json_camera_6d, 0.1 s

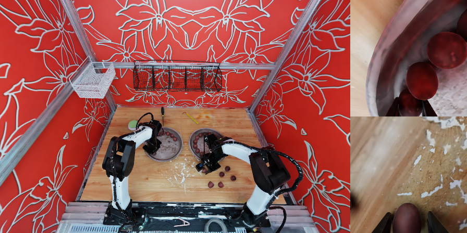R 175 318 845, -36 77 53, -52 -64 57, 42. L -138 230 912, -1 68 74, 66 -55 52, 28. Camera 861, 1 -66 -75
{"right": {"position": [0.175, 0.318, 0.845], "rotation": [-0.774, 0.074, -0.629, -0.521, -0.639, 0.566], "gripper": 0.042}, "left": {"position": [-0.138, 0.230, 0.912], "rotation": [-0.755, -0.490, 0.436, 0.656, -0.551, 0.516], "gripper": 0.028}}

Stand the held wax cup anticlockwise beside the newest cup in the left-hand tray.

{"right": {"position": [0.175, 0.317, 0.845], "rotation": [-0.777, 0.073, -0.625, -0.520, -0.633, 0.573], "gripper": 0.023}, "left": {"position": [-0.138, 0.230, 0.912], "rotation": [-0.755, -0.490, 0.436, 0.656, -0.551, 0.516], "gripper": 0.039}}
